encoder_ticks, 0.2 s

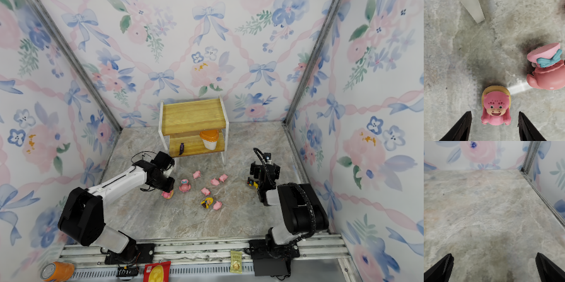R joints 3 90 20 46 16 3, 375 -334 74, 88 -23 -41, -22 -97 7, 92. L joints -27 90 59 -48 -2 -6, 275 173 68, 16 -5 -99, -36 -93 -1, 55. Camera -100 -71 892, 62 1 -78, -3 -100 -3
2078,3067,2272,2567,2232,2081,92,1745,3077,2723,1498,2022,1979,55

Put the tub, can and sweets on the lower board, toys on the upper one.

2078,3067,2272,2567,2232,2081,92,1749,3087,2749,1449,2036,1998,56
